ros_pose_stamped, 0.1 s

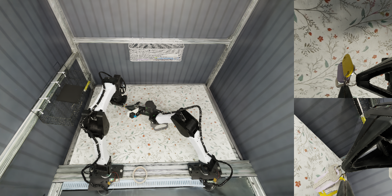R 384 196 152, 26 96 2, 49 -15 86, 1. L 384 228 168, 4 -11 -99, -19 -98 10, 2. Camera -119 67 876, 63 -2 -78, -3 -100 1
right_pose: {position: {x: 0.3839, y: 0.1956, z: 0.1517}, orientation: {x: -0.275, y: -0.643, z: -0.707, w: 0.098}}
right_gripper: {position: 0.0007}
left_pose: {position: {x: 0.3843, y: 0.2276, z: 0.1684}, orientation: {x: 0.994, y: -0.093, z: 0.025, w: 0.055}}
left_gripper: {position: 0.0016}

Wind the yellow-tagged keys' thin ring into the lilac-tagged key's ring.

right_pose: {position: {x: 0.3757, y: 0.1963, z: 0.1415}, orientation: {x: -0.275, y: -0.671, z: -0.677, w: 0.125}}
right_gripper: {position: 0.0000}
left_pose: {position: {x: 0.3840, y: 0.2297, z: 0.1676}, orientation: {x: 0.994, y: -0.093, z: 0.022, w: 0.050}}
left_gripper: {position: 0.0000}
